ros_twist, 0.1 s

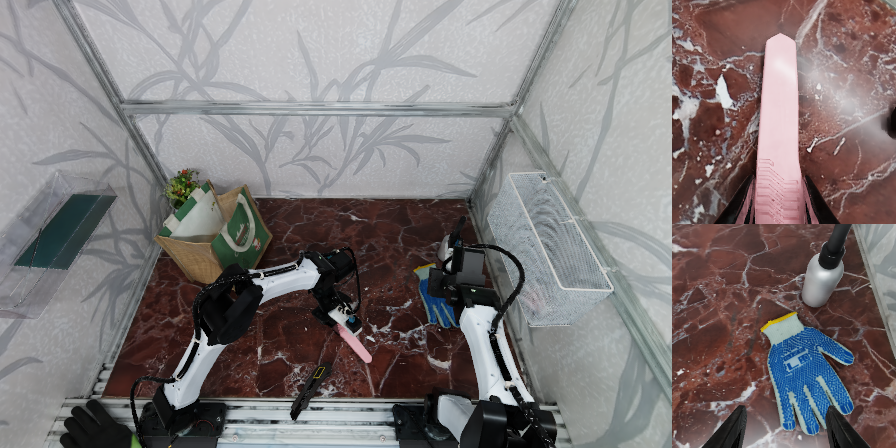R 310 -347 165, 63 -8 -77, -13 -99 0, 58. L 231 -78 20, -38 -35 -85, -68 73 0, 33. Camera -120 -62 929, 63 0 -78, 1 -100 0

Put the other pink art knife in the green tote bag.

right_twist: {linear: {x: 0.000, y: 0.000, z: 0.000}, angular: {x: 0.00, y: 0.00, z: 0.00}}
right_gripper: {position: 0.058}
left_twist: {linear: {x: 0.003, y: -0.003, z: 0.121}, angular: {x: -0.02, y: -0.02, z: -0.01}}
left_gripper: {position: 0.023}
